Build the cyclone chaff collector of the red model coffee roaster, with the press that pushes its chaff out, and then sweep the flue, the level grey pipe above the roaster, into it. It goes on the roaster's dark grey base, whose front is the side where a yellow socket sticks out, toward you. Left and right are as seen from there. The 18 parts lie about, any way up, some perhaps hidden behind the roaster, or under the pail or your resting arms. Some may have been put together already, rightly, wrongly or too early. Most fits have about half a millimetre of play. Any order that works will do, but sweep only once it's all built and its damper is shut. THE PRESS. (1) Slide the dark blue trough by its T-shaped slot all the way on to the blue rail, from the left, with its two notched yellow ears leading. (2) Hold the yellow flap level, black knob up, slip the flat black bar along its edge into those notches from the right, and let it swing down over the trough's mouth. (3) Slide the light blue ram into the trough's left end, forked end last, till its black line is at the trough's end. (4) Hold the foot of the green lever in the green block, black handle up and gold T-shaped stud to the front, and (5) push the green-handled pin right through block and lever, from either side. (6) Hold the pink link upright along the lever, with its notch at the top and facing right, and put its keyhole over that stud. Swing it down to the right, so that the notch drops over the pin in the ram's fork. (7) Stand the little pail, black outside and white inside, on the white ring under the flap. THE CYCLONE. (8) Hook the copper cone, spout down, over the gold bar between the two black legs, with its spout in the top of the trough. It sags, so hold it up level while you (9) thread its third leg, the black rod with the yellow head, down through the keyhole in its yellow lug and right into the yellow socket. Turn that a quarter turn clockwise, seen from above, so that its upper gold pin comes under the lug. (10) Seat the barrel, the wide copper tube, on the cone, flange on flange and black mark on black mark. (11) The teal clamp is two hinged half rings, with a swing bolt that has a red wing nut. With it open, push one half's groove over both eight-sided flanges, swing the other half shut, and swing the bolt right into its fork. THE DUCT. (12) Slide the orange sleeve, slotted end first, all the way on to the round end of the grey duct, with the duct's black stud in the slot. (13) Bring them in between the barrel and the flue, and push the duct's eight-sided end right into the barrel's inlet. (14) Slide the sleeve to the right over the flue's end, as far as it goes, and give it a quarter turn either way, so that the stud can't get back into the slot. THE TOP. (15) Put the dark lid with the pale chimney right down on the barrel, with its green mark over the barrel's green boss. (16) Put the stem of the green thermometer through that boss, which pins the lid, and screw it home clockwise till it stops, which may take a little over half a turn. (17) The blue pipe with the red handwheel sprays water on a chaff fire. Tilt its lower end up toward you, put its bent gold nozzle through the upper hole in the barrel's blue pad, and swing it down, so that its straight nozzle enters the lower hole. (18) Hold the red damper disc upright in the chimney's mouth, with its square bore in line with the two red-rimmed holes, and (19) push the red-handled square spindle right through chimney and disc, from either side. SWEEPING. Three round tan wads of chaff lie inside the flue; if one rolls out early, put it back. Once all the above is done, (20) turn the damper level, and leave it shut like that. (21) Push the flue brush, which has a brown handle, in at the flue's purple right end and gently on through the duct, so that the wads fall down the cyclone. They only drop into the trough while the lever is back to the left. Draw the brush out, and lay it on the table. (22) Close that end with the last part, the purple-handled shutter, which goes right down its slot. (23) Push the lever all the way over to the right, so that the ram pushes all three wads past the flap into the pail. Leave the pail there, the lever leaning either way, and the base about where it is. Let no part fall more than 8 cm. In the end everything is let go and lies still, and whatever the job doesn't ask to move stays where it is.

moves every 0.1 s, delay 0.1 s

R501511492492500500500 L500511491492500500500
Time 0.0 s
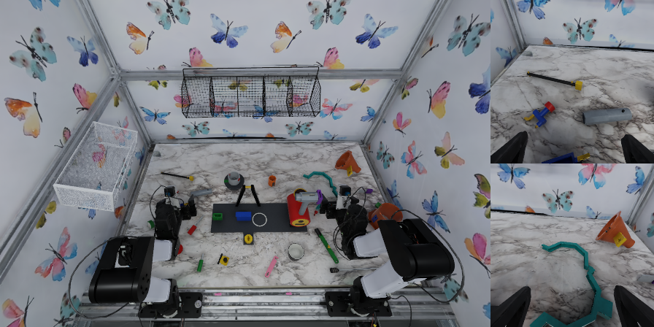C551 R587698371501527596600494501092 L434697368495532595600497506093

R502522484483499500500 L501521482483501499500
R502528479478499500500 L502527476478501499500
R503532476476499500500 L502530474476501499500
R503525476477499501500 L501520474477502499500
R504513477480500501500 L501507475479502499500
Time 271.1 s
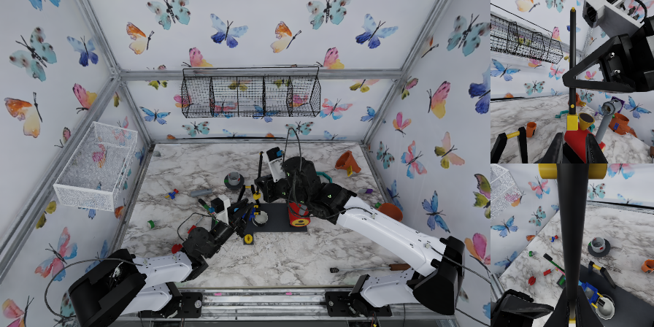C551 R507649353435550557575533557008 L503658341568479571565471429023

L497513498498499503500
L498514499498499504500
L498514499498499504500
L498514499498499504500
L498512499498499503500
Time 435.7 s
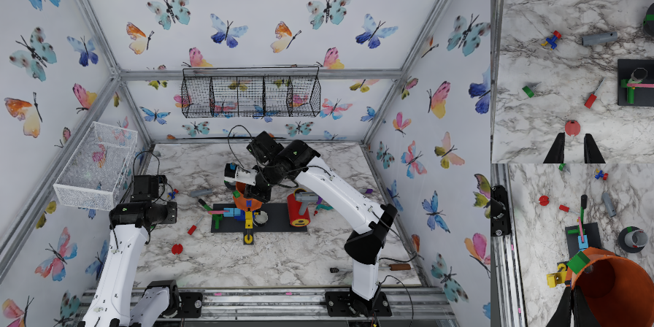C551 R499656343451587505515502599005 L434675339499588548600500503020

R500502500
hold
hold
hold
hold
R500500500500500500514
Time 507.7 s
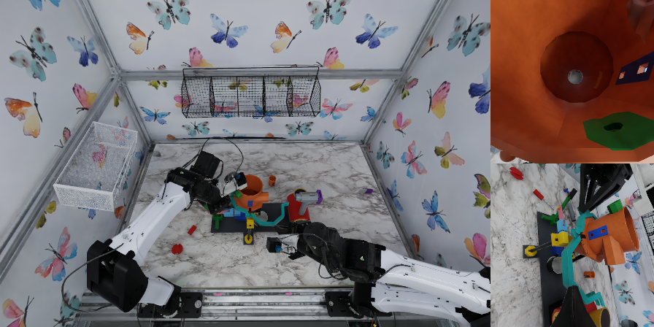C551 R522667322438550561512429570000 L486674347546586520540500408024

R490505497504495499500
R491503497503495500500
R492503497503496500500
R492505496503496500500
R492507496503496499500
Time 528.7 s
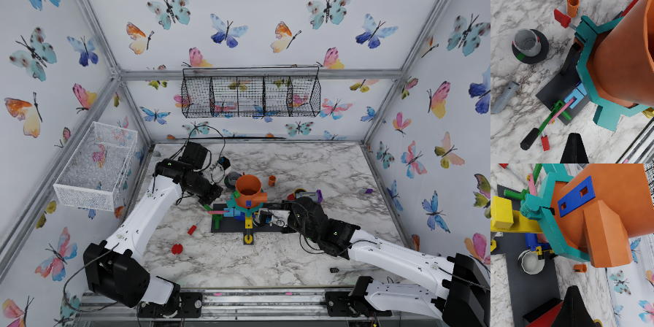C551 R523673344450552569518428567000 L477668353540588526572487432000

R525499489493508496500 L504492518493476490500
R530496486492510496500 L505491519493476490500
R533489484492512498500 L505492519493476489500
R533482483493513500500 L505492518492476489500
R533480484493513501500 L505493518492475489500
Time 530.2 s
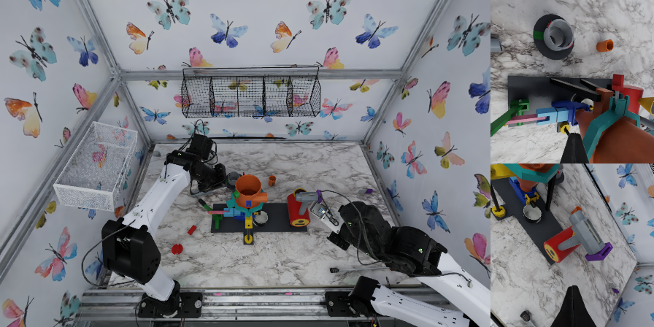C551 R562655326476568569561455565000 L481671366544585528585450517000

R532491494486519515500 L505496520491476489500
R529495499486518516500 L505497519490475489500
R528502505488517514500 L506497520490475489500
R527506510490516513500 L507498520490476488500
R513505507493507509500 L505496516494482491500
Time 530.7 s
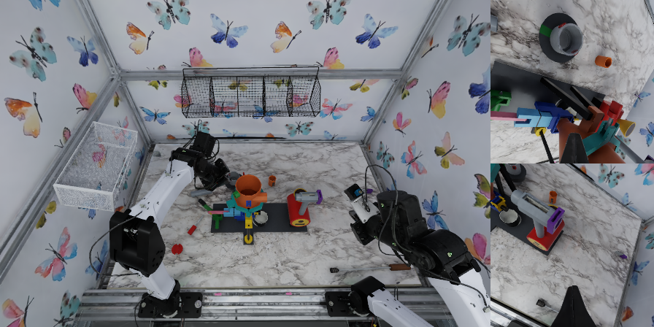C551 R577652327486572568586475544000 L483673371546584528572446544000

R511509511493505507500 L506496515494484492500
R514514515493506506500 L507496515494484492500
R518514517494509504500 L507497514495485493500
R519520519493509504500 L509499513494485493500
R519522520493510504500 L510500512493485492500
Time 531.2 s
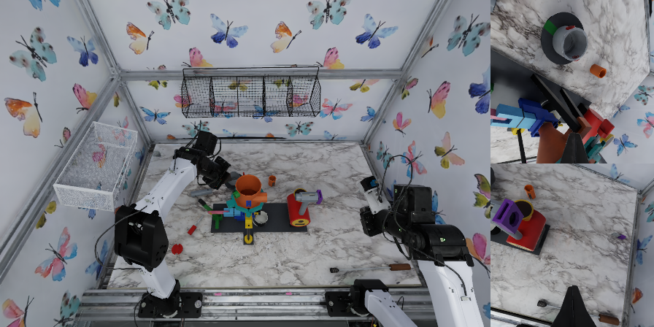C551 R587657332492577564595486528000 L485675374547583529556446563000

R520521520494511504500 L510500512494486493500
R518523519494510505500 L510499510495488494500
R515521517494509505500 L510497508496490495500
R514519515494509505500 L509496507497492496500
R510517513495507505500 L508496506497494497500
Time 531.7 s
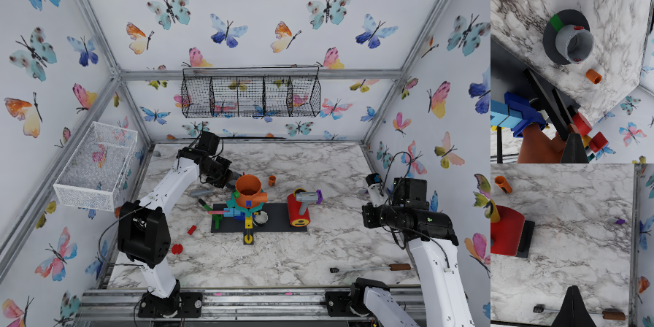C551 R595666337498583556599492514000 L487677376548582529542449575000

R507513510496505504500 L507496506498495498500
R505511508497504504500 L509495505499496498500
R504509507497504504500 L510495503500497498500
R504510506497504504500 L511495503500497498500
R504511506496503503500 L511495504500497498500
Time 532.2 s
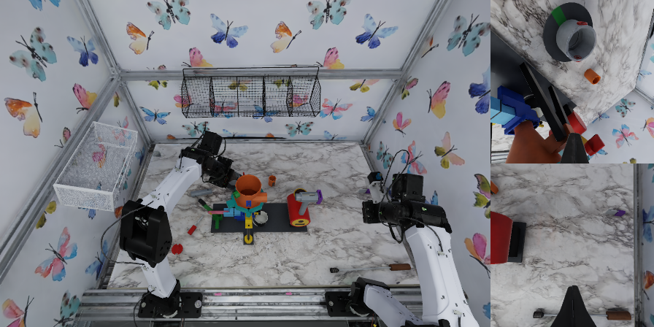C551 R598670340500585552600496506000 L489677376549582529536450579000

R504511505496503503500 L510496504500497498500
R504511505496503503500 L509496504
R504510504496503503500 L508496504500498499500
R502508503497502502500 L506497504
R500506502 L505497504
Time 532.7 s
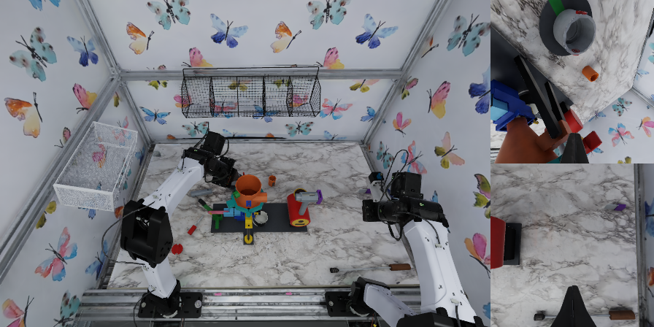C551 R600673342500587549600499502000 L492677376550581529534451580000

R500504502 L504496504
R500504501 L504496504
R500504501 L504495505
R500504501 L503495505
R500503501 L502496504
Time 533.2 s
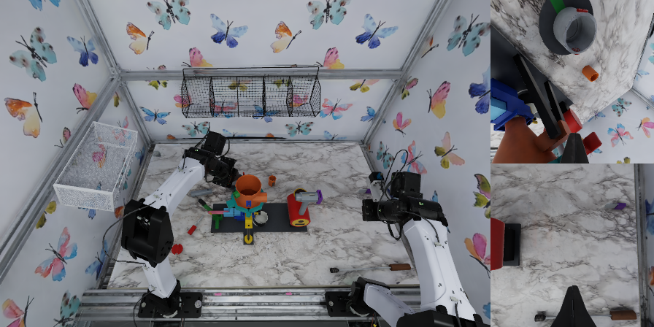C551 R600674342500587549600499501000 L493676377550581529533451581000

R500502501 L500499502
hold
hold
hold
hold
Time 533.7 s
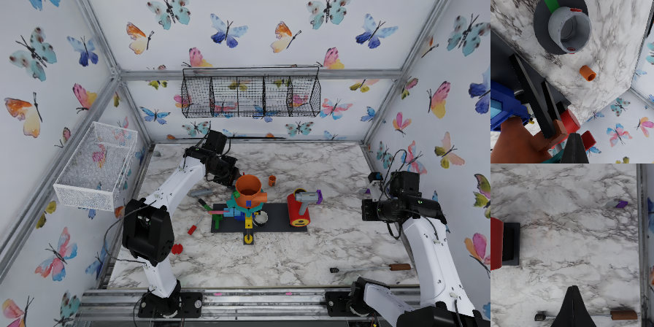C551 R600675342500588548600500501000 L493676377550581530533450580000

hold
hold
L503500499500500501500
L506500499500499502500
L506500500
L505500500
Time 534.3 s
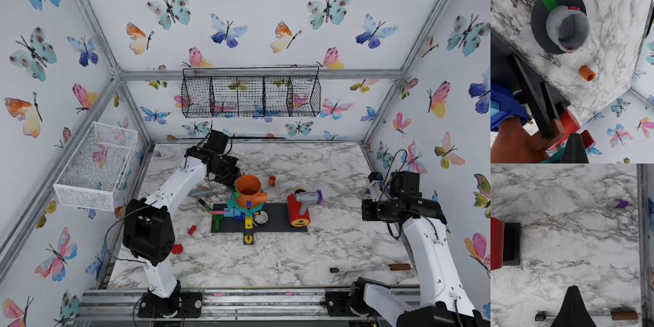C551 R600675342499588548600500501000 L495675378549581531533450580000

L502501500499500502500
L503502501499506502500
L504503502498512501500
L507504501499517501500
L509504497498519500500
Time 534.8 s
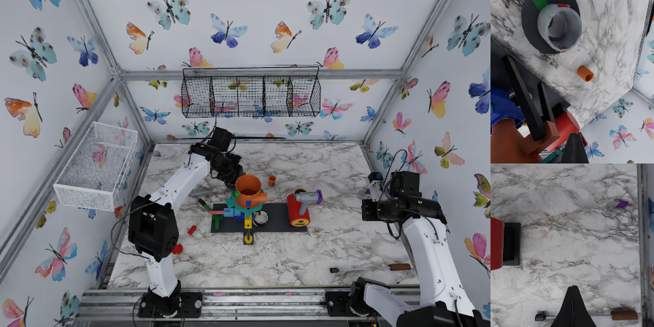C551 R600675342499588548600500501000 L496675380548582529538450578000

L507504493498516499500
L507503491498516499500
L507503491497517498500
L507503491497515498500
L507503491497513498500
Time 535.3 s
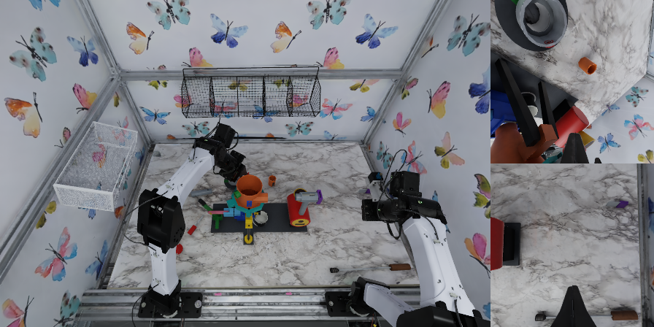C551 R600675342499588548600500501000 L500676381552583520553450569000

L505502490497511498500
L506501490497511498500
L507501490496511498500
L507501490496511498500
L507500491496511498500
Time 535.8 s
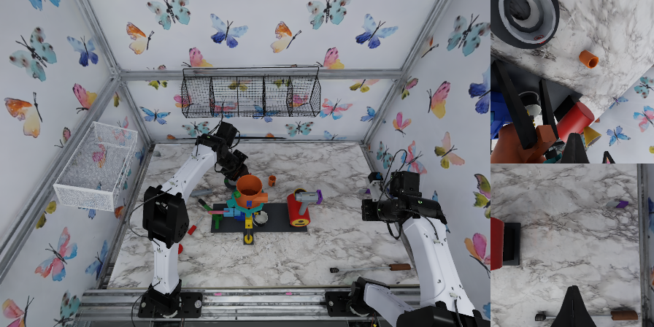C551 R600675342499588548600500501000 L501676381554583515559450564000

L506500491497510498500
L506500491497509498500
L506501490497509498500
L507501490497509499500
L508501490497509498500
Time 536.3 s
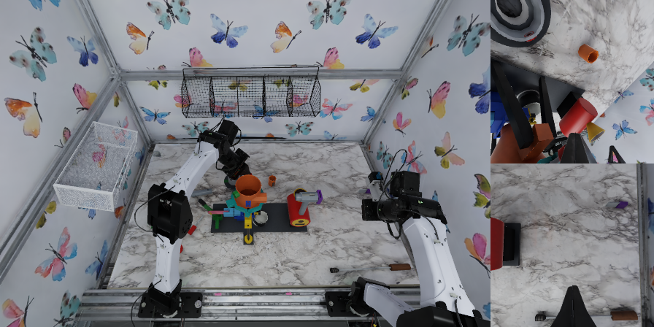C551 R600674342499588548600500501000 L503676381555583510564451559000

L508501489497509498500
L508501489497509498500
L509500489497509498500
L509500489497509498500
L509501488496510498500
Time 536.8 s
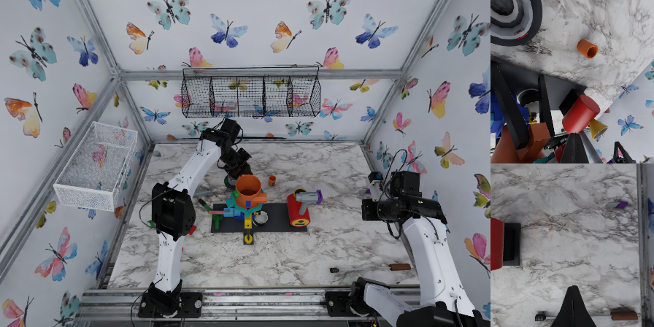C551 R600674342499588548600500501000 L504675380555583507568450554000

L507501487496510499500
L507502486496511499500
L506502485496511499500
L507502484496511498500
L506502484496511498500
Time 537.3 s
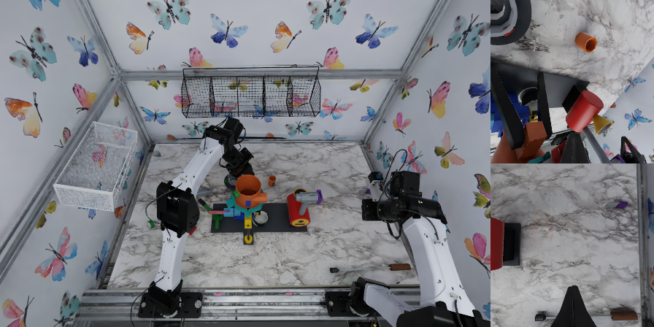C551 R600674342499588548600500501000 L506675380555583502572450548000

L505502483496511498500
L505502483496512499500
L505502482495512499500
L505502482495511499500
L504503481494511498500
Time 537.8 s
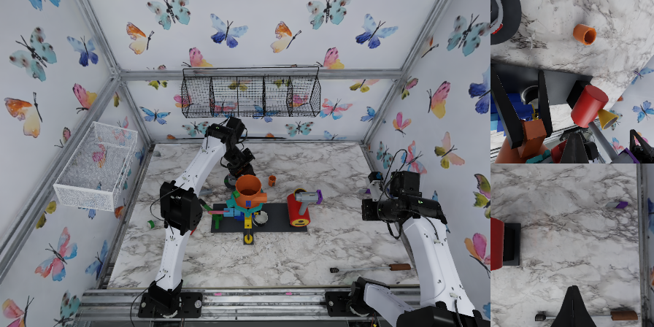C551 R600674342499588548600500501000 L507675378555583497577450539000

L504502481494508498500
L504502481494506498500
L503502482494505498500
L502502483494504499500
L501501484494503499500
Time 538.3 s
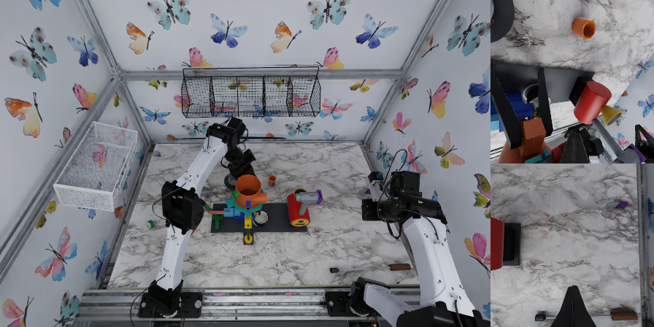C551 R600674342499588548600500501000 L508675377555583495579450535000

L501501485494503499500
L501501486494503499500
L501501486495503499500
L501501488495502499500
L500501491497501499500
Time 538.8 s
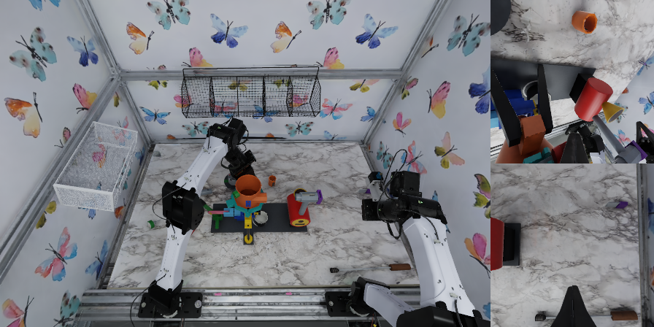C551 R600674342499588548600500501000 L509676375556582491579450535000

L499498495
L498497498
L497496498
L498496498
L497496498
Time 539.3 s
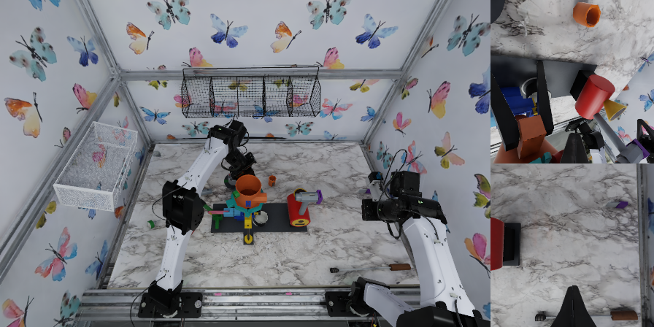C551 R600674342499588548600500501000 L509676374557582490579449535000

L498497498
L498497498
L498499499
hold
hold
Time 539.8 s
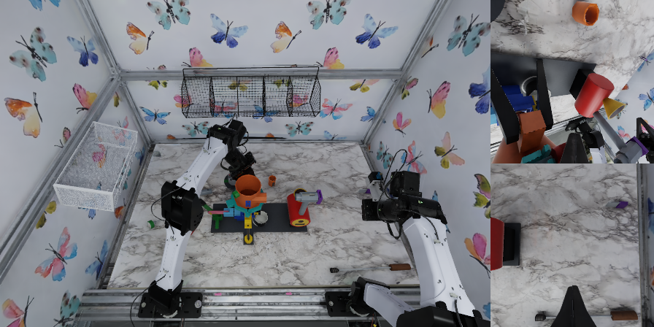C551 R600674342499588548600500501000 L509675373557581490579449535000

hold
R492499513505495502540 L498500509501495501500
R485498527509491504540 L496499519503490500500
R481497535511488504535 L496498525504487500500
R476500541512485505511 L492494523504486500500
R472501543513483506505 L488491522503485499500
R471502542513483506500 L486488521504485499500
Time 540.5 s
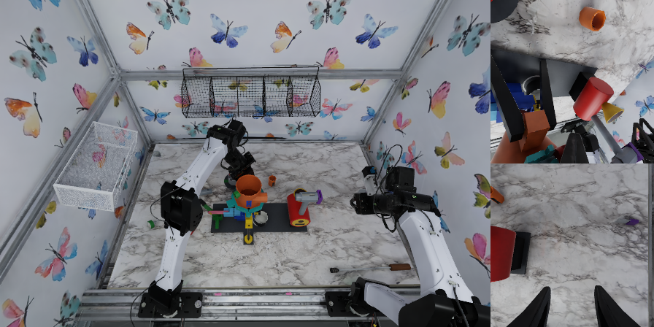C551 R596675351491584553599504511049 L508676374556583492577453543000

R469505541512482506500 L489487520505488498500
R467508540510481506500 L494490519506491498500
R468510535509482506500 L499494518506494498500
R467511534508481506500 L492502523511502498500
R466509534509480506500 L485507529517509499500
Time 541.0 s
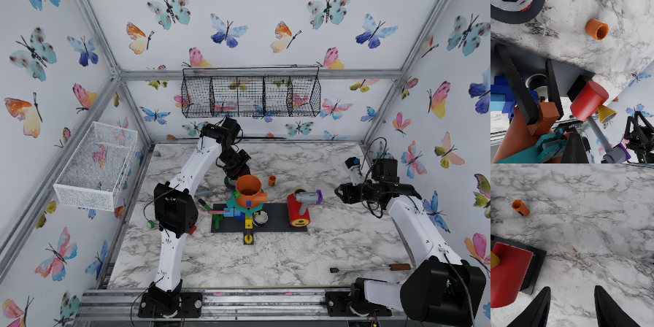C551 R585679366472578556594510533050 L504673375555583496573454552000

R472506527508484505500 L485506529517509499500
R471504528509483506500 L479509529519513500500
R469501530510481506500 L476513528521517501500
R464505533510478507500 L473516529524521501500
R462510532509477508500 L472516530526523501500
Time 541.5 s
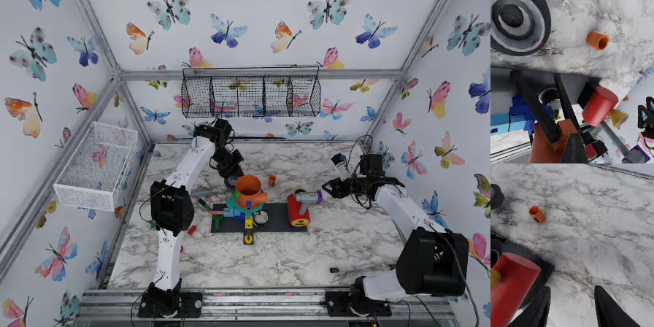C551 R577684375458574553586513550050 L496678379555584498579449536000

R463511527509476508500 L472515530527525501500
R463509525509476509500 L472513530528526502500
R463508522509476509500 L472514528528526502500
R463509520509476509500 L471516527527526502500
R464510516508476510500 L470517526527526502500
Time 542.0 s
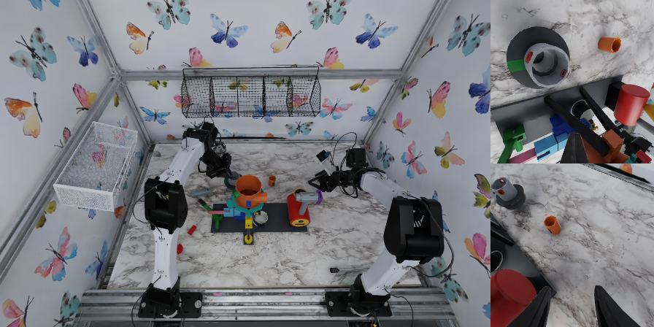C551 R566691386439567543569517571050 L484685383553585499585447502000

R465512513507476510500 L470515526528526502500
R465512509506477510500 L470516525528526503500
R465513506505477510500 L470514523527527503500
R466514501503477510500 L470512523528527503500
R467516498501477510500 L469512522528527503500
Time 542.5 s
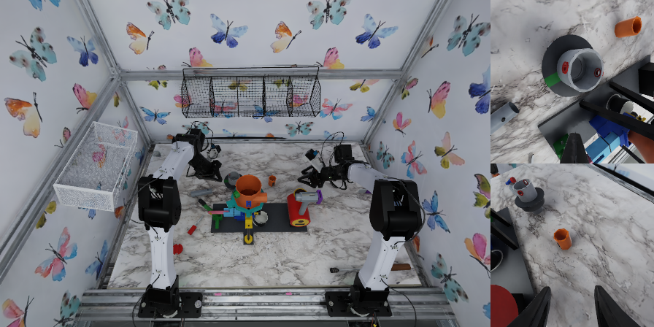C551 R556697393424558530547516587050 L473693385552586501581451467000

R469517495500477510500 L468515519527527503500
R470517493500477510500 L468514519527527504500
R470517492501477510500 L468513518527527504500
R471517492502478510500 L469512517527527504500
R473516492503479509500 L469513515526527504500
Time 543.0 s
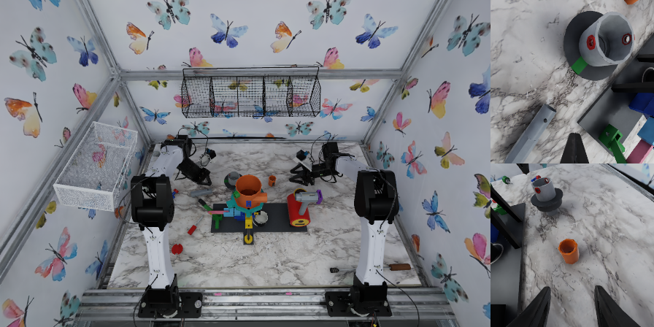C551 R546704398414550511519512597050 L460701384550586502564464432000

R475515493503481508500 L468512514526527504500
R478513491503483508500 L469512512525526504500
R481511490501486507500 L472511511523525504500
R485509488499489506500 L478507512520520503500
R488507488497491505500 L482506512519518503500
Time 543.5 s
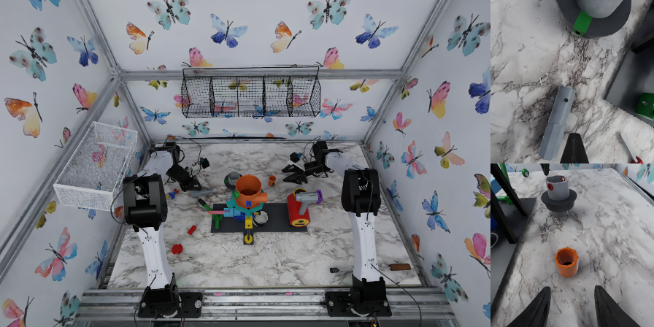C551 R540707401411545501502502600050 L450706382550587503545478413000

R489506488497493505500 L484506511517515502500
R489507488496494504500 L484505510515513502500
R489508488495495504500 L485503512514510502500
R490508489495496504500 L486502513513509502500
R490508489494496504500 L488502513512507501500
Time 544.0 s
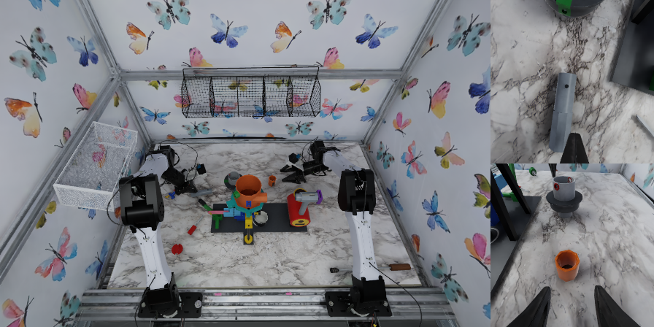C551 R539708401410544497496498600050 L446709381549587504529488405000

R490508491495496504500 L488502512511507501500
R489509493497495504500 L488503511511507501500
R489509492497495504500 L489503511510506501500
R490508491495496504500 L492502511509504501500
R491507489494497503500 L493501513508502501500
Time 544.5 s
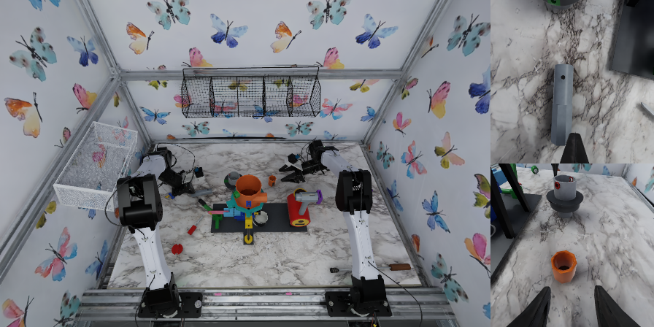C551 R538709403410543496492494600050 L443710380549587505521493402000

R492506489493498503500 L494500513507501501500
R492506488493498503500 L494499514507500501500
R492505489493498503500 L494499514507499500500
R494506490494498503500 L494499514507499500500
R496506493495499502500 L495499512506499500500
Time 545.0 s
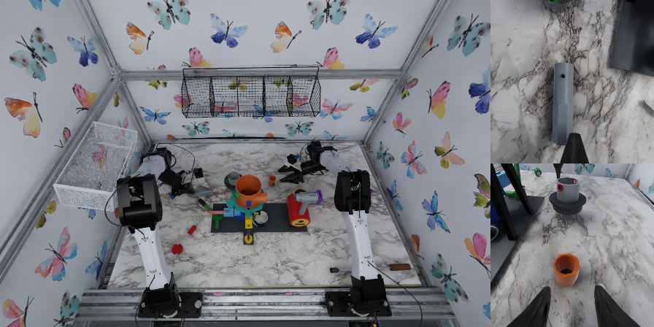C551 R536709401409542493491497600050 L443710381549587506520495402000

R499502497 L497499509504500500500
L500499505
R501498500 L501499503
L501499502
hold
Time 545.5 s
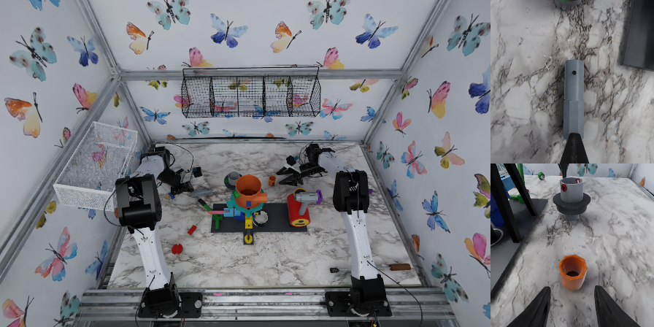C551 R535711400409540491490500600050 L441710383548587510520500402000

hold
hold
hold
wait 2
L501501499
L501501499
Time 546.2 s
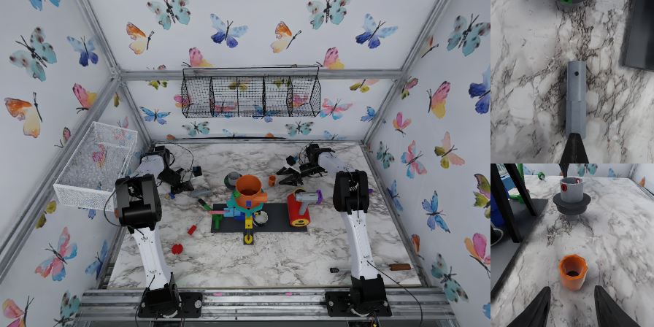C551 R535711399409540491490500600050 L441710384548587510520500402000

L501502499
R500498501 L501502498
R500498501 L501502498
R500498501 L501502498
R500498501 L501502498
R500498501 L500502499
R499499499500499499500 L500502499
R497499497498499499500 L500502499
R496500498
R495500498498498499500 L500502499
R494501499499497499500
